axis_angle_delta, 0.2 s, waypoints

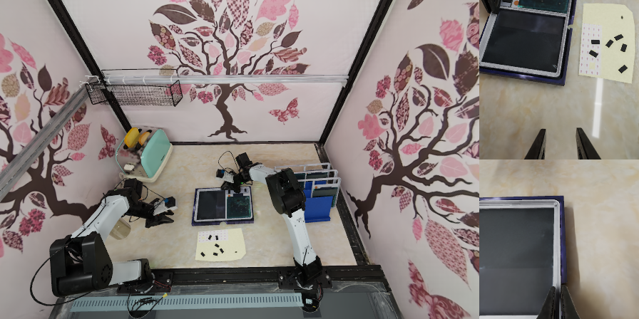R 402 22 32, -3 77 -64, 100 3 -2, 6. L 217 230 109, 10 -59 -80, -98 -18 1, 29. Camera -127 -62 892, 64 0 -77, -2 -100 -1

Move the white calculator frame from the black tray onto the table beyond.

right position: 0.2 0.2 3.3; rotation: 0.14 -0.88 0.46 0.7; gripper: 0.0
left position: -0.1 0.0 0.0; rotation: -0.87 0.50 -0.05 0.2; gripper: 2.9
